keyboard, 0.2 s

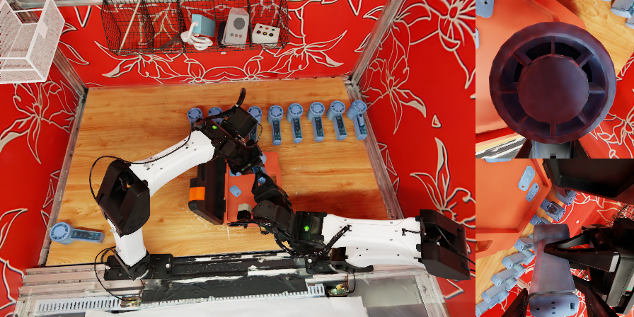R 77 732 317, -22 34 92, -58 -80 16, 54. L 60 755 368, 55 84 0, 77 -51 39, 30. Camera 888, 0 88 47, 100 0 0

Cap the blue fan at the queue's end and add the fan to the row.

R> d7 r6 s13 k2 e2 j2 L> a1 r5 w17 i3 e1 l1 x30
